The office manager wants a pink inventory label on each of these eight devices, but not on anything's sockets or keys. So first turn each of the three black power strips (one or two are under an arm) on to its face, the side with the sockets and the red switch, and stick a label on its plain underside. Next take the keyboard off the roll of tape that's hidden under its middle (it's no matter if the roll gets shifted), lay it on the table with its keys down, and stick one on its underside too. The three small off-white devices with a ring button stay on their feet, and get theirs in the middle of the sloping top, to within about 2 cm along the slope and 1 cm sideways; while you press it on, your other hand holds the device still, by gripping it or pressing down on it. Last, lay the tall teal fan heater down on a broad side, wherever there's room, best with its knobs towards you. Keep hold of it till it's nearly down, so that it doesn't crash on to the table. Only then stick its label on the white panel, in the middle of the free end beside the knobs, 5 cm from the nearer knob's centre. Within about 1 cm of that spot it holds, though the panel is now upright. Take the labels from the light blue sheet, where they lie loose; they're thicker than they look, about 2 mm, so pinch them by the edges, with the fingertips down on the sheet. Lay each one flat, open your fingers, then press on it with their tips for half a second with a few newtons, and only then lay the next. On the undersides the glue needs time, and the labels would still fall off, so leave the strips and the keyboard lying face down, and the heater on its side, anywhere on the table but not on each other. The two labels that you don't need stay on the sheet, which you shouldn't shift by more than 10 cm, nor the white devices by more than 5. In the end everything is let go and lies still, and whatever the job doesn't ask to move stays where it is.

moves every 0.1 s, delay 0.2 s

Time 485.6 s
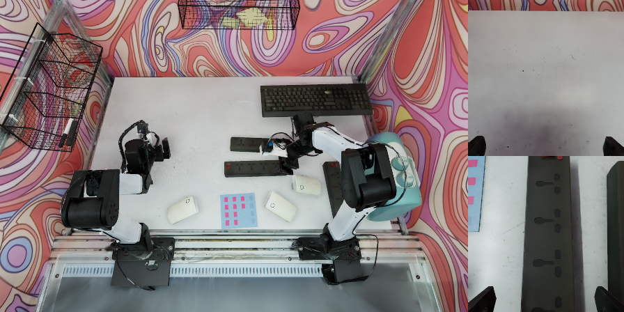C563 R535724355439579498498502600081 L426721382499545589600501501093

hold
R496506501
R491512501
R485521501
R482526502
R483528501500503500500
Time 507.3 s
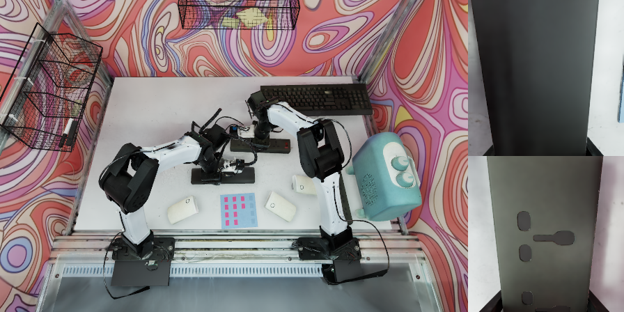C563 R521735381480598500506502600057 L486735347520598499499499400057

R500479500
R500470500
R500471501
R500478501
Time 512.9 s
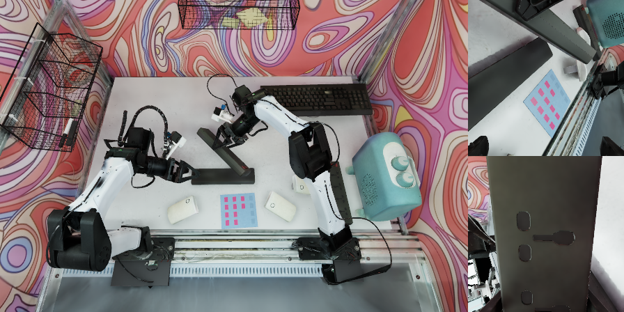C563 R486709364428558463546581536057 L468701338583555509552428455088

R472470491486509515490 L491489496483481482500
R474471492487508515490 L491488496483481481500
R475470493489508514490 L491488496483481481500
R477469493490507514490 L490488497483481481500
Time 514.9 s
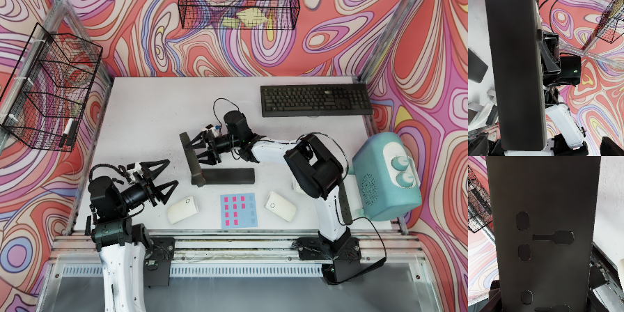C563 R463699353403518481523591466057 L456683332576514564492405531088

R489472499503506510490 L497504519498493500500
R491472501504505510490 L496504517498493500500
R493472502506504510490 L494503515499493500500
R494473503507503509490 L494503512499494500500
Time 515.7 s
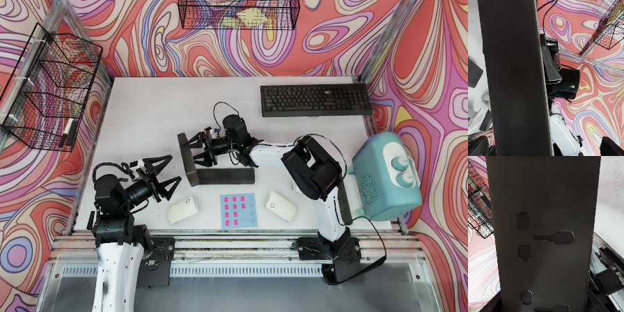C563 R461698353402514486519589459057 L458683335574514566489406532088

R497481500507501507490 L497502504
R498485501505500505490 L499501502
R500491501503501503490
R500496501
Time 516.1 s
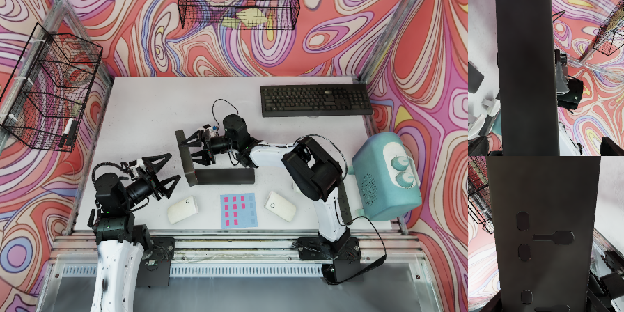C563 R460694353401510487514592464057 L457685337572515568489406533088

hold
hold
R500503500
R500503500
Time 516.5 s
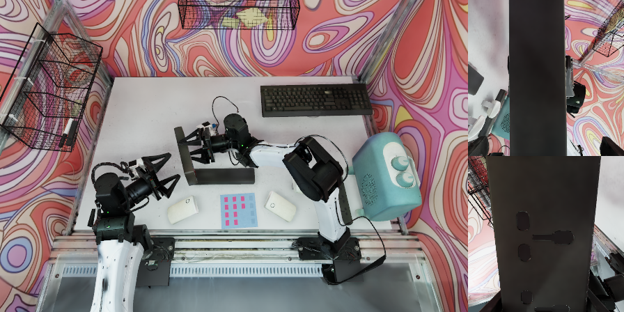C563 R459691353401508488512593466057 L457685337571515568489406533088

R500503500
R500503500
R500503500
R500503500
R500502500
R500502500
R500502500
R500502500
R500502500
R500502500
R500502500
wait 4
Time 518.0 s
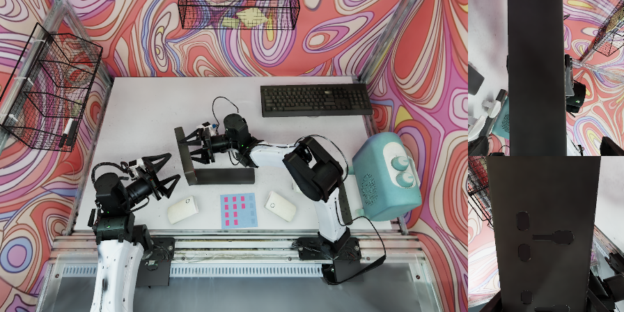C563 R459692353401508488512593465057 L457685337571515568489406532088

L505502505
L510504509
L508503510
L504500514501496499500
L502496515502494499500
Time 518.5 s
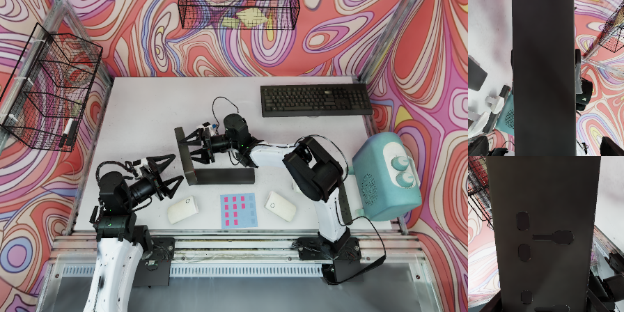C563 R459692353401509488512593465057 L460687337575517565491407535088

L502497516502494498500
L503497514502495498500
L501496514503495498500
L501494513503495498500
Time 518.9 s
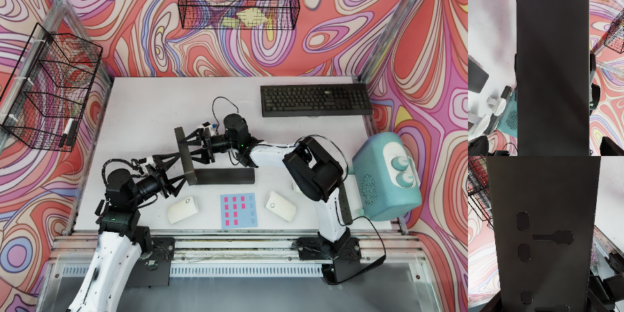C563 R459692353401509488512593465057 L463689339574518565492407536088

L501494512503495498500
L501494511503496498500
L499494509502496498500
L497493507502496498500
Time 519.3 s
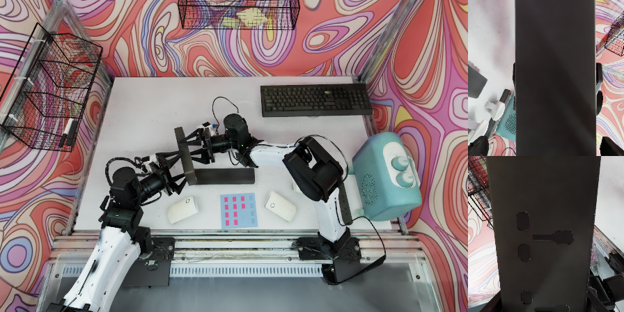C563 R459692353401509488512593465057 L465690342574518565491407535088

L497493505502496498500
L497493504502497498500
L498493503501497498500
L497494503501497498500
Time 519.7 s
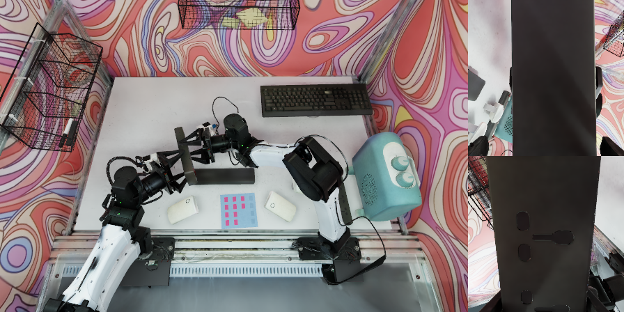C563 R459692353401509488512593465057 L465689343573517566491406534088

L498495503
L499495502
L499497501
L500498500
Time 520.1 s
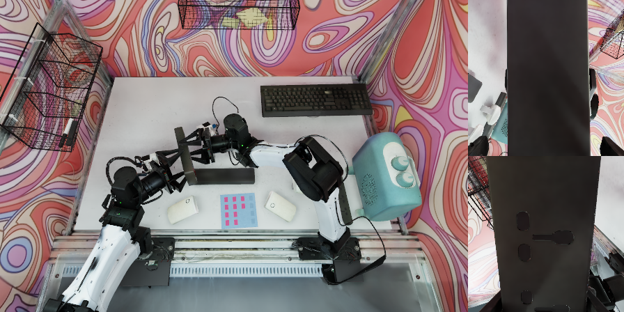C563 R459692353401509488512593465057 L465689343572516568489406534088

hold
hold
hold
L500499500500501500460
L500499500500501500460
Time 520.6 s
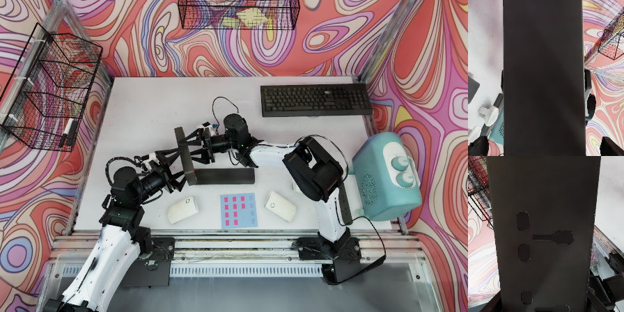C563 R459692353401509488512593465057 L464688344571515568488406533088

L500499500500500500460
L501501499500501501460
L500501500500501501460
L500501500500500501460
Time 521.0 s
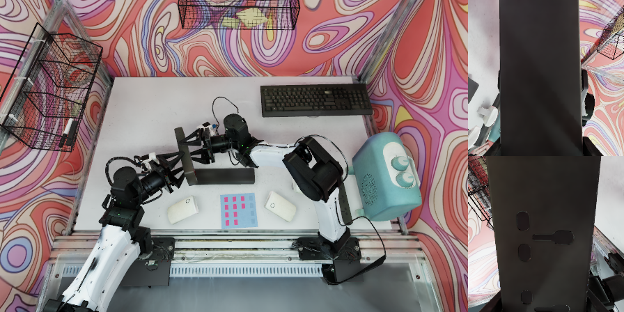C563 R459692353401509488512593466057 L464688344571515568488406533057

R500500500500500500525
R500500500500500500525
R500500500500500500522
R500502500 L500493501504500500490
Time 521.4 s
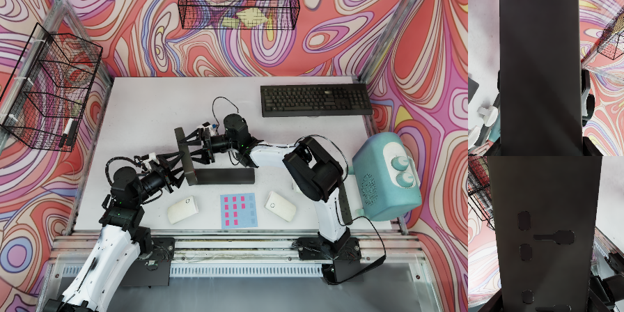C563 R459692353401508488512593466069 L464689343571516568488407534057

R500502500 L500493501504500500490
R500502500 L500493501503500500490
R509501501 L494493497
R518501503 L489494493502500502490
R532501503501499498500 L483499490499500506490
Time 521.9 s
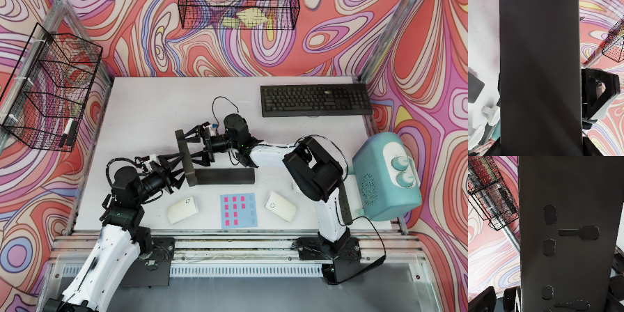C563 R459691353401508488512593466080 L464690343571518568489407536057

R544501503501499496500 L480501487497501509490
R538503503501500496500 L487500488497503508490
R538509498501499492500 L489502488496505510490
R540517493501498488500 L488505487495506512490
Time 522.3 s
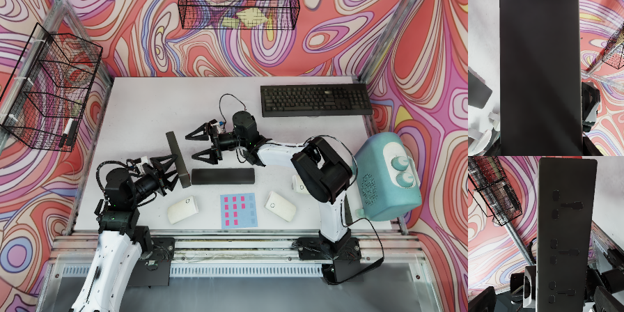C563 R468688354401508489511594467080 L457691342566523571493407536057

R533521491499498488500 L491502489496506510490
R535521491500498486500 L488504490496505512490
R536524491500498485500 L488507488495506514490
R540527488499498482500 L483509488493506517490
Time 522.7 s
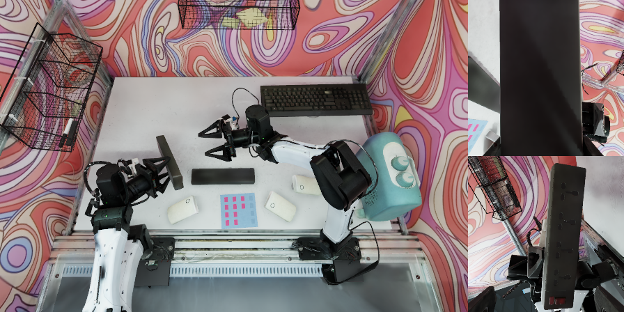C563 R477686354401514490516595473080 L451693341562535570503409542057

R543527487499498482500 L479511488492505519490
R544527485499498481500 L479513487491505520490
R545526485499498481500 L477515487491504520490
R548524485500498480500 L476516487491503521490
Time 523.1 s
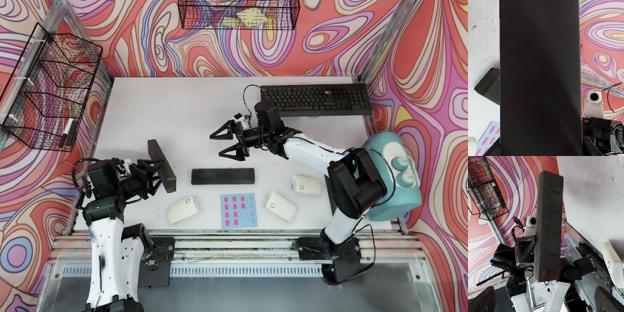C563 R488687353404526492528593477080 L444697340555551567519415549057

R551521486502498479500 L474516488490502521490
R538518486500498483500 L483510490493503515490
R539519484500498483500 L484508491493502513490
R543520483500498481500 L483508491493501513490
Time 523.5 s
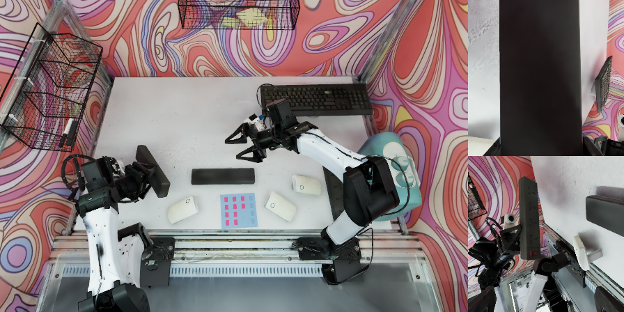C563 R501690352409541493542589481080 L435702338542567561537426556057

R543518484499498482500 L483507492493500512490
R547516486501499481500 L482507493493500513490
R549516483501498481500 L481508493493500513490
R550517481500498480500 L480508493493499513490
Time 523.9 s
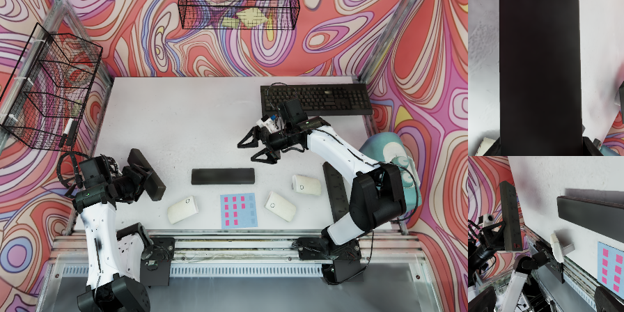C563 R511692350416554496554583485080 L430706336533576557547435560057

R552518481500498480500 L479507493493499513490
R552519480500498479500 L479507493492499514490
R551519480499497479500 L479506493493498514490
R551522479499497479500 L479507493493498514490
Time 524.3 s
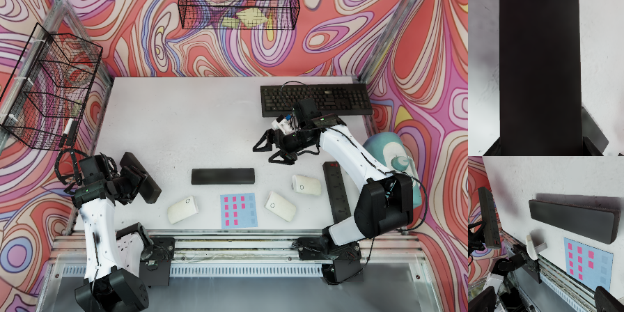C563 R525694348426567501567574490080 L424710335522583551555446564057

R552524478498497480500 L478507494493498514490
R552525477498498480500 L477508494492498514490
R552528474497498480500 L477509495492498515490
R551529473496497480500 L476509495493498515490
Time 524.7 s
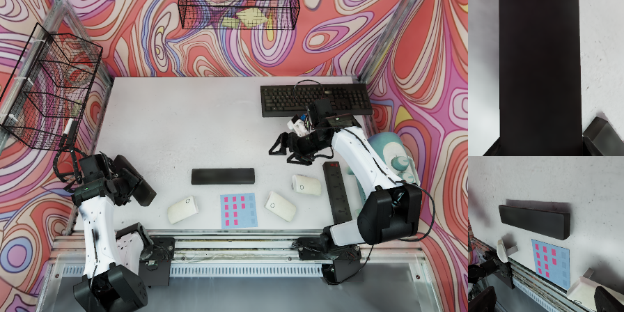C563 R539696347438578508578562495080 L418713334509589546561459568057

R551529474496497480500 L476509495493498516490
R551529475496497480500 L477511494493498516490
R550529474496497480500 L477514492491498515490
R549528474497497481500 L477516491491498515490
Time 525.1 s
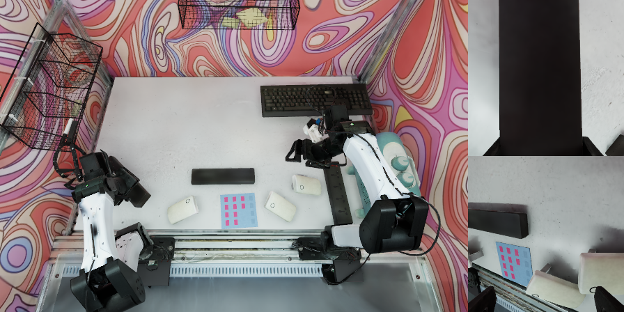C563 R554701345453588513588547498080 L411715334495591541565471570057

R549527474497497481500 L476519491491497515490
R549526476497497481500 L476522491492497516490
R548526477497497482500 L476524492492497516490
R545527479497497483500 L481524493493498513490
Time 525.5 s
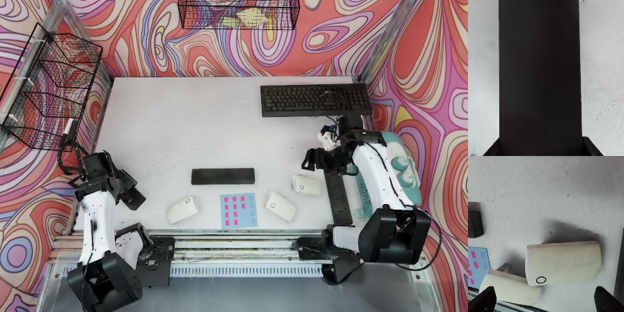C563 R569706341470594517595530499080 L405720333483592535568485572057

R540526479497497485500 L485521496496498510490
R533524481497497487500 L489517497498498507490
R527521483496497489500 L491514498498498506490
R519517485495497492500 L493510497498498505490
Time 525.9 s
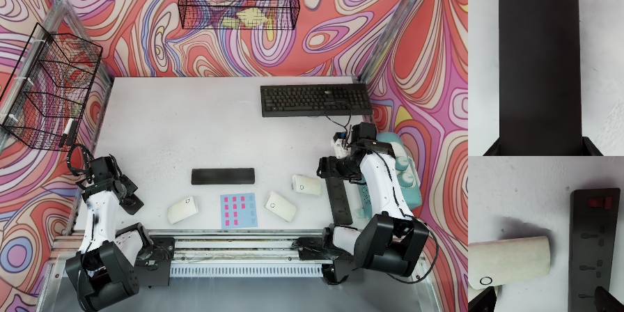C563 R582711338486597522599514499080 L401727331474592530569496572057

R514518485495498494500 L494509497498498504490
R510519484494498496500 L495509495498497503490
R508520483493499497500 L496509494498497503490
R507518484493499498500 L497510493497497502490
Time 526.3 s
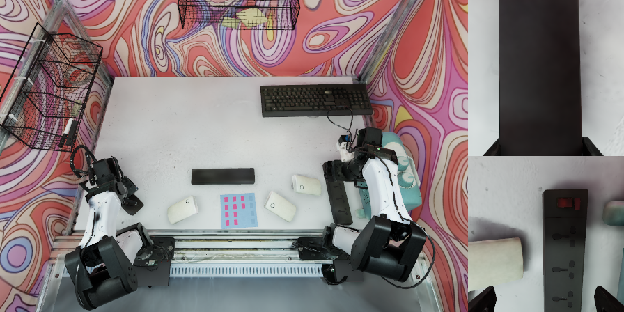C563 R589714338495597524600505501080 L400730332472591531569497572057

R507518484494500498500 L497509494497497502490
R506518484493500499500 L497509494497497502490
R505518484493500499500 L497509494498497502490
R503516485493499500500 L497508492497497502490
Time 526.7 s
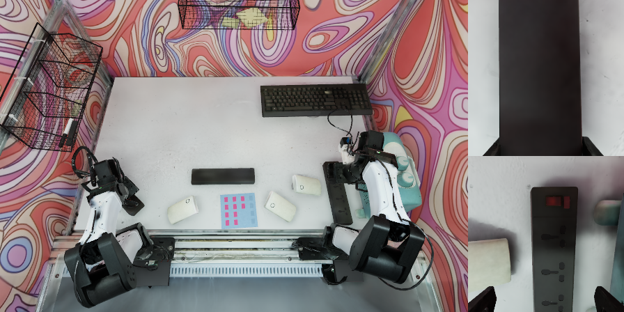C563 R592716337498597525600501501080 L400732332471590531569497572057

R501515484493500500500 L498507491496497501490
R500514483492500501500 L499507491496498501490
R499513483492500501500 L499506490496498501490
R498513483492500502500 L499506490496498501490
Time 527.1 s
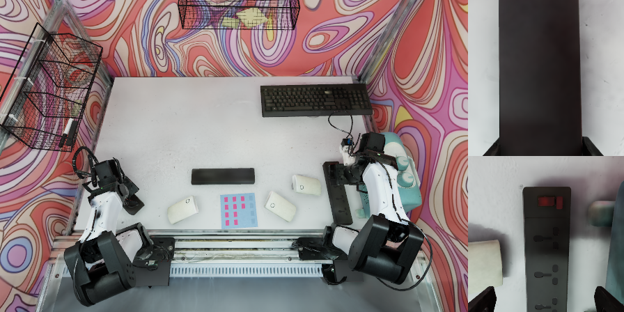C563 R593717337500596526600499501080 L400733333470590532569497572057

R497513483492500502500 L499506490496497500490
R497513483492500502500 L500506490496497500490
R497511485492500502500 L500505491496498500490
R498507489494500501500 L501505492496498499490
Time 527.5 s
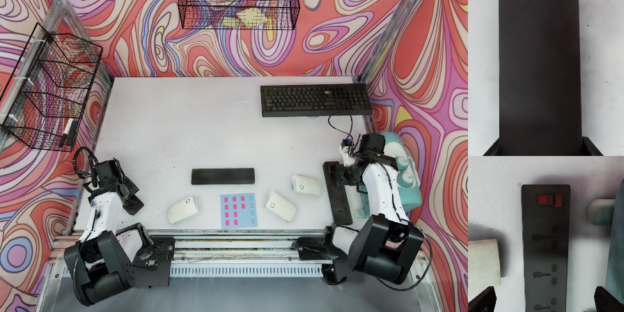C563 R593718336500597526600499502080 L399733333469590532569498572057

R499505492495500501500 L502504493497499499490
R499504494497500501500 L502504494497499498490
R499503496 L503504494498499498490
R499501499 L503504495498499498490
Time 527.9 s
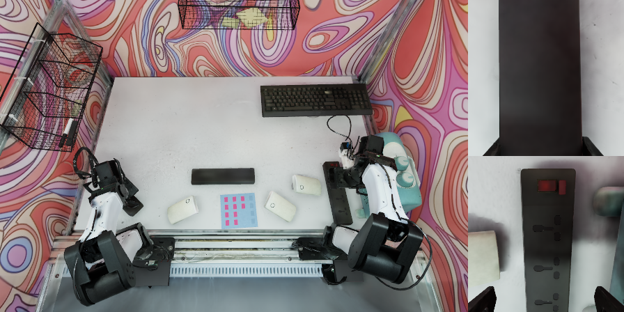C563 R593720334500598522600500502080 L399733332468589531568500573057

L504504495
L503504495
L503504495
L503503496
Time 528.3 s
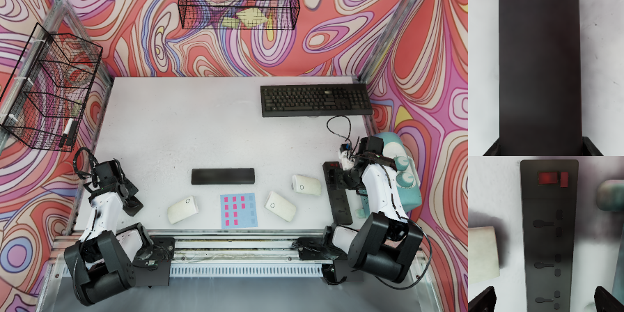C563 R593721333499598520600501501080 L399733332468590531568500573057

L503503497
L502503497
L502503497
L502502497
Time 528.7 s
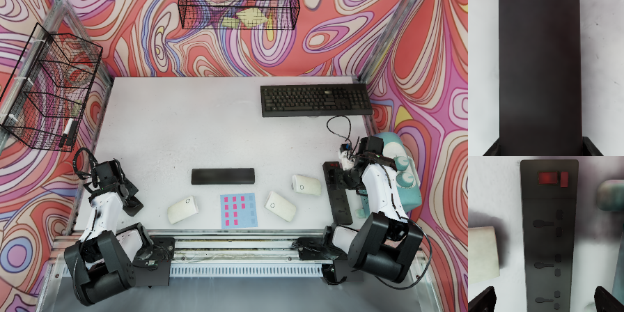C563 R593721333499598520600501501080 L399733332468590530568499574057

L503502497
L502502497
L502502497
L502502497
L503502498
L502502498
L502501499
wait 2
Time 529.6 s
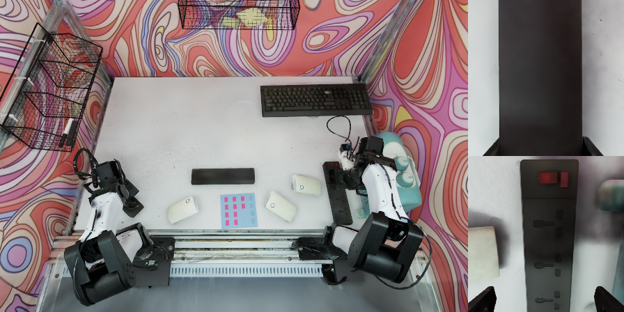C563 R593721333499598520600501501080 L399734331468590529567500574057

hold
R501507503
R501516505
R501527507
R501536507
R501527505
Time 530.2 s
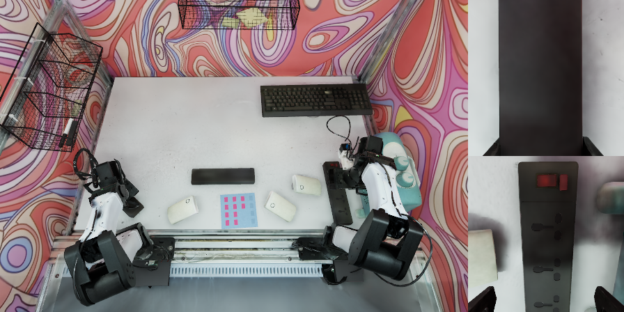C563 R593723334499598520600501501080 L399734331468590529567500574057

R501523508
R502520510503500499500
R500518506
R499513502
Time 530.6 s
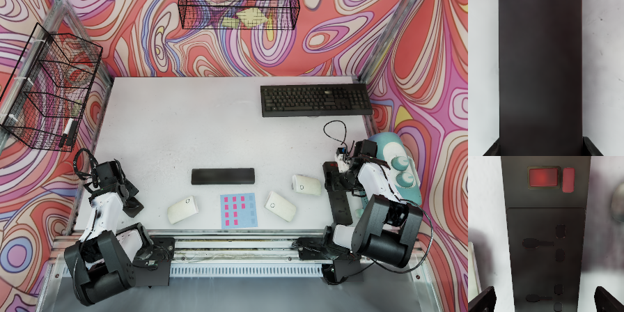C563 R594731335499598519600501501080 L399734331468590529567500574057

R499506501
R498504500
R498504497
R497505496
